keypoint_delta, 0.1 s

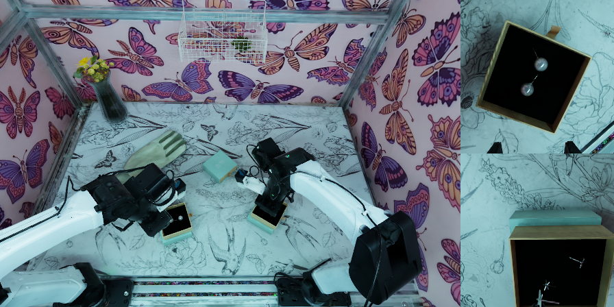R 126 729 313, -9 100 3, 52 2 85, 0. L -176 720 263, 17 97 17, 69 1 -72, 44. Camera 851, 2 83 56, 100 -3 0

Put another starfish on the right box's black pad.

R498540505506500506501499498 L500500500503500497497500503
